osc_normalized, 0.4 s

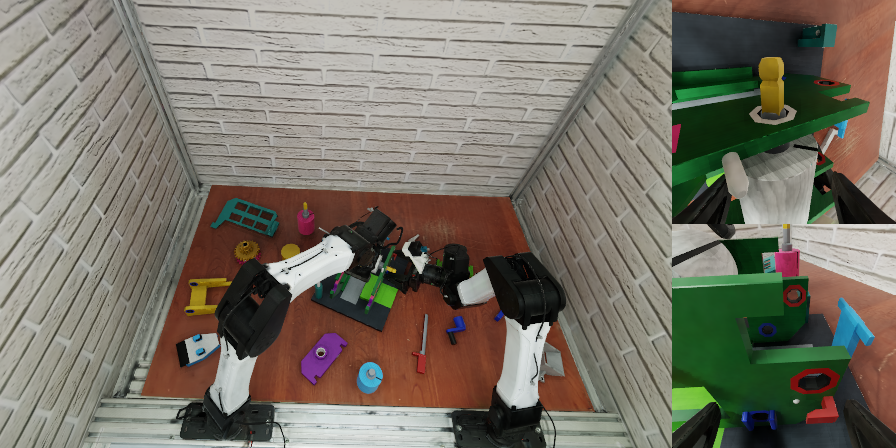R 411 -96 46, 41 87 -27, 90 -43 -3, 89. L 381 -10 127, 46 -21 -86, 79 -34 51, 71. Camera -111 93 905, 61 -2 -79, 2 -100 4

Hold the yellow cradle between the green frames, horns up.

[-0.016, -0.284, 0.330, -0.043, 0.017, -0.094, -0.91, -0.079, 0.122, 0.308, 0.140, -0.084, -0.232, 0.32]
